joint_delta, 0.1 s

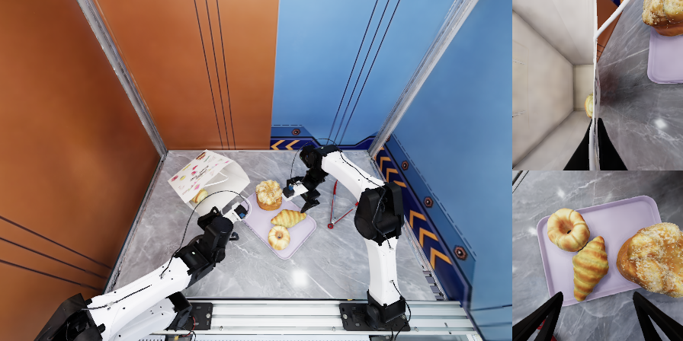R joints 20 129 114 -80 -28 -103, 368 -92 102, -22 40 -89, 86 51 3, 93. L joints -41 59 24 6 -48 44, 295 212 160, 93 18 -33, -22 -45 -87, 2. Camera -54 60 793, 64 1 -76, 1 -100 0

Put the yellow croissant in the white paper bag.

R499497500463478482501 L500501504499498501498
